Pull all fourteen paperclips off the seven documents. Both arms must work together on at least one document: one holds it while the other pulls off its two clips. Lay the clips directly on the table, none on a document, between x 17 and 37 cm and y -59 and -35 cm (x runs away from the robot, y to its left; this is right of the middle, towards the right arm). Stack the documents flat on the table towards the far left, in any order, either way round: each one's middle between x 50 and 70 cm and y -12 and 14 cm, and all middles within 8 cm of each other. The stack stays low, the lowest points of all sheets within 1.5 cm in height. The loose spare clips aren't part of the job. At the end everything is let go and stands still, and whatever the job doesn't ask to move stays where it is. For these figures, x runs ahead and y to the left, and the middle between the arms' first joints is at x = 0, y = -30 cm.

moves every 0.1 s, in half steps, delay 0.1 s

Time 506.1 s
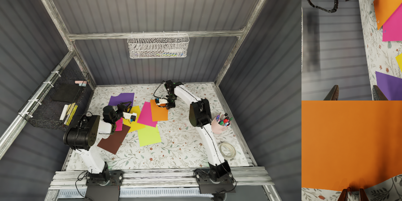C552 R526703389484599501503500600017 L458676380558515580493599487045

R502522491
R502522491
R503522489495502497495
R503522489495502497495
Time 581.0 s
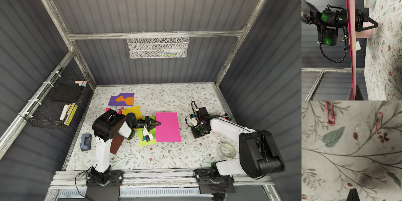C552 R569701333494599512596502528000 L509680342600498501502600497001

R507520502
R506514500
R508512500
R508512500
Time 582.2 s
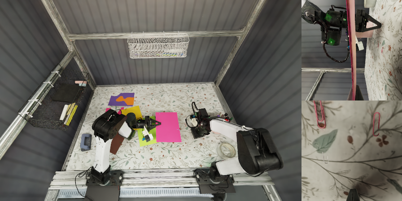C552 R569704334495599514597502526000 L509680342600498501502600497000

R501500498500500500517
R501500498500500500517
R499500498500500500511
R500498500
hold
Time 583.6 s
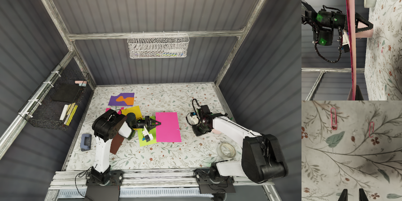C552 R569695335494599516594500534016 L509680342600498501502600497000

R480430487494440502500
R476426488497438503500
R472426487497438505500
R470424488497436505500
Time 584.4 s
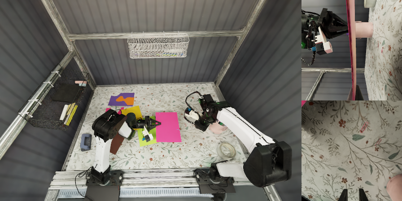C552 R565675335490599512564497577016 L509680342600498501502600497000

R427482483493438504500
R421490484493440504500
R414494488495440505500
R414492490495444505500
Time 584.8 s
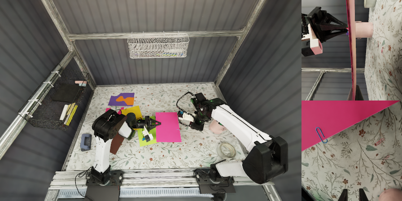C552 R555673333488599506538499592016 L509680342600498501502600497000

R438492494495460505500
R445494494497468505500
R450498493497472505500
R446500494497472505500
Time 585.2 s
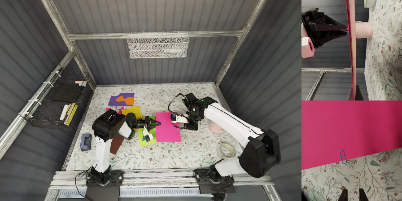C552 R546673332488599503520500598016 L509680342600498501502600497001

R456498498497480505500
R463500500498488507500
R465500501500492508500
R463500502500494508500
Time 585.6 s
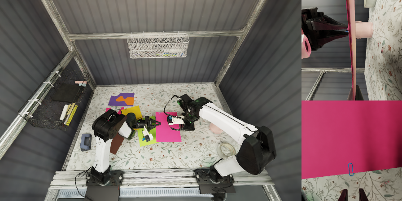C552 R542674331488599501512500599016 L509680342600498501502600497001

R463504500498494507500
R465506499498496507500
R465506499498498507500
R466502499498498507500
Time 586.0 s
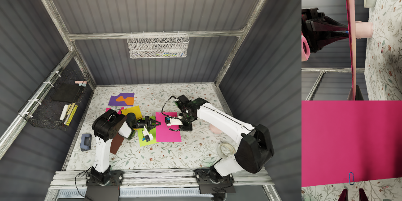C552 R539675332487599501509500600016 L509680342600498501502600497001

R472502497497498505500
R479500498497498505500
R481498499497498505500
R483496498497498505500
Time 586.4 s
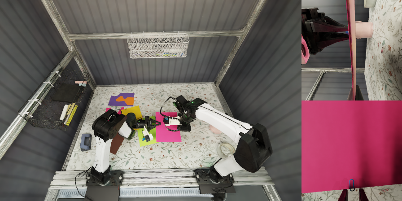C552 R537676332487599501509500600016 L509680342600498501502600497001

R483496498497498505500
R485496498497498505500
R489494499
R494496500
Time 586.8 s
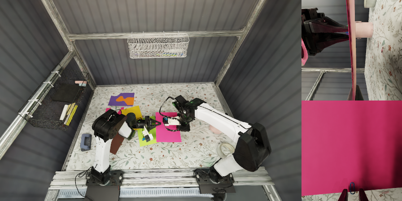C552 R536676332486599501509501600016 L509680342600498501502600497000

hold
hold
hold
hold
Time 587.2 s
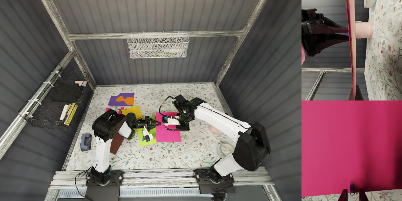C552 R535676332485599500508501600016 L509680342600498501502600497000

hold
R509506493500498500500
R514510492500494500500
R514510492500494500500
R512508492
R508506498
R508510498
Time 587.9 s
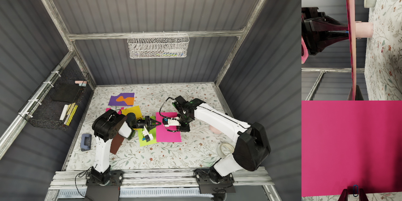C552 R536677331485599498506502600016 L509680342600498501502600497000

R508514498
R506518498
R506518500
R506522500
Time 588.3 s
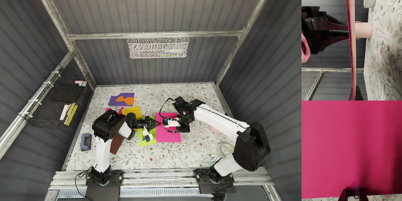C552 R536679330485599498506503600016 L509680342600499501501600496000

R507518502 L501494502
R507520502 L501490502
R507522502 L501488502
R508524500 L502488501
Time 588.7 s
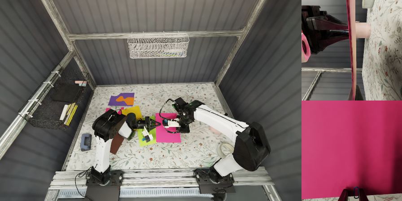C552 R536680330485599498506503600016 L509681342600500501500600495000

R508524500 L502488501
R508520500 L501486502
R508518500 L501484504
R508518500 L501484502
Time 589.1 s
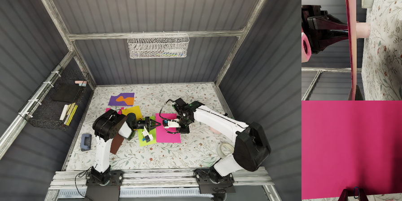C552 R536681330485599499506502600016 L509682341600500502500600495000

R508518500 L501486502
R508518500 L501486502
R508516500 L501486502
R508516498 L502486501
R508516498 L501486502
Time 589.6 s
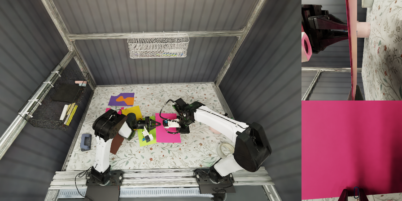C552 R536681330484599500505501600016 L509682342600500502500600495000

R507516496 L501486502
R508516498 L501488502
R510516497 L502488501
R510516497 L502488501
R508516498 L501488502
R507516496 L501488502
R509516495 L501488502
R509516495 L502488501
R510516497 L501488502
R507516496 L501490502
R509516495 L500490500
R509518495 L502490499
R509518495 L500490500
R509516495 L500490500
R509518495 L500492500
R509518495 L500492500
R509518495 L500492500
R509518495 L500492500
R509518495 L500492500
R509518495 L500492500
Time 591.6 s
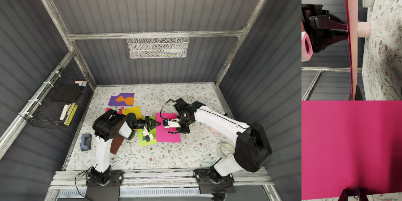C552 R536681331483599500506500600016 L509681342600499502501600495001

R509518495 L500492500
R509518495 L499492498
R509518495 L500492500
R509518495 L500494500
R509518495 L499494498
R509520495 L500494500
R509520495 L499494498
R509520495 L501496498
R509520495 L501496498
R509520495 L500496500
R509520495 L498496501
R509520495 L500496500
R508520500495500495500 L500496500
R509520504493500496500 L500496500
R509520502493498496495 L500496500
R509520502493500496495
R510520499495500495494 L501496498
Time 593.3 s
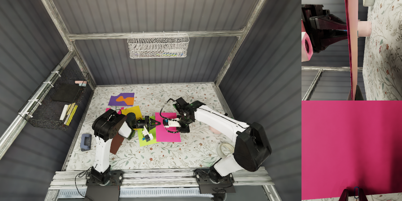C552 R536680331483598500506501600014 L509681342600499503501600496001

R508522500495498495495 L501496498
R508522498495498495500 L501496498
R510522497495498495500
R509522495494498493500
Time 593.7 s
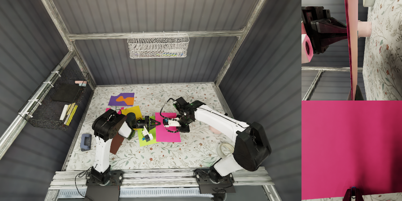C552 R536680332482598500506501600007 L509681342600499502501600496001

R509522495494500493500
R509522495494500493500
R510520497496500495495
R510520497498500494495
R510520497498500494495
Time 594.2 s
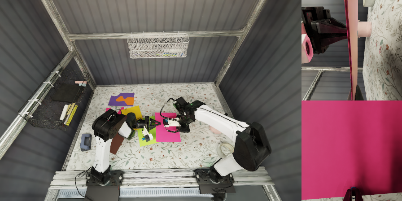C552 R536680332482598500506501600006 L509681342600499502501600496001

R512520497498500494495
R514520496498500492495
R514520496498500492506
R514520496498500494500
R514520496498500492500
R514520496498500492500
R514520496498500494500
R514520496498500494500
R513520494498500494500
R512520497498500494500
R512520497498500494500
R512520497498500494500
R526520495498500494500
R538520496498500494500
R550520493498500492500
R558520492498500492500
R574522490497500488500 L496498501
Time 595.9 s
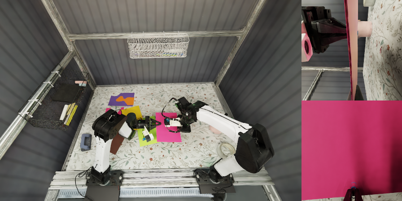C552 R537680332478598501505500600006 L510680342600499503501600496001

R592524489496500485500 L494500500
R603534490494514479500 L493502498
R615548489493528473500 L490504494
R629562487490544465500 L490508492
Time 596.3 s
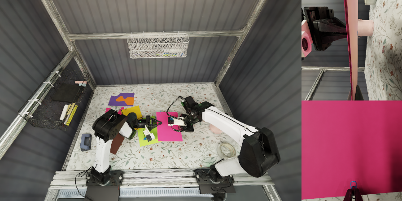C552 R540679333469595502506499600004 L511679343600498504502600497001

R623570489489552466506 L491506490
R600560495493554475500 L494516493
R500500500500500500500 L498550501482498511500
R500500500500500500500 L499556502480496512500
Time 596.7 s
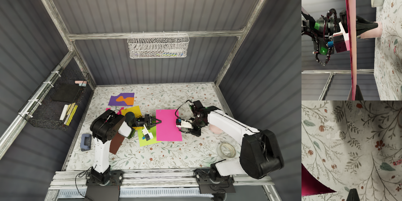C552 R554688331479598501526505596000 L510673342600493500507600505000

L501554502480496512500
R508502498 L501556502478496512500
R507502496 L501552504478496512500
R507502496 L501542504480496512500
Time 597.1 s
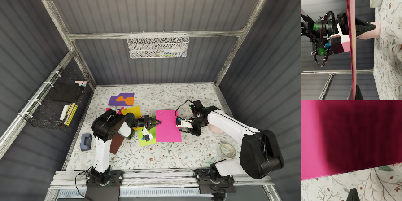C552 R554688331479598501525504597000 L510675341600493499507600506000

R507502496 L502532506482496511500
R507502496 L502528506482498509500
R505502496 L502526506482498509500
R505502496 L501520504484498509500
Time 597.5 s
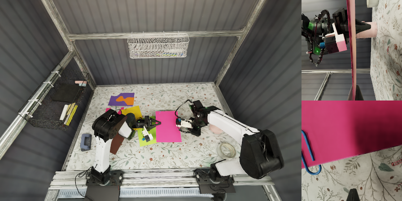C552 R554688331479598501525504597000 L509677341600495501505600504000

R505500496 L501516502487500506500
R505500496 L501510502493500504500
R504500499
hold
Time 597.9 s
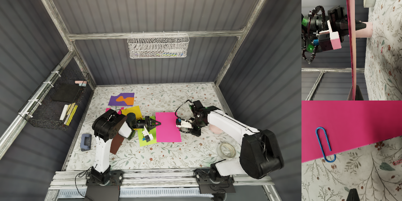C552 R554688331479598501525505597000 L509680342600499502501600497000

L500494500
L500492500
L500492500
L500492500
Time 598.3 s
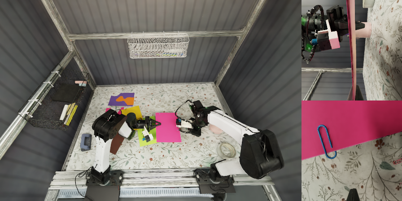C552 R554688331480598501526505597000 L509681342600499502501600496001

L500492500
R494468500501490498514 L500492500
R490436501503482495512 L500492500
R472422504505476495514 L500492500
R457422503505474495506 L500492500
R448454491500478494500 L500494500
